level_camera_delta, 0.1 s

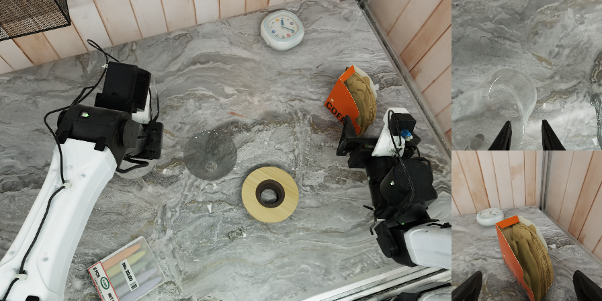R 290 640 308, 2 17 99, 100 2 -2, 93. L -166 643 267, -4 95 32, 100 7 -7, 33. Camera 756, 0 93 36, 100 0 0

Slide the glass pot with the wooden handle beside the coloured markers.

L498514505500500500499
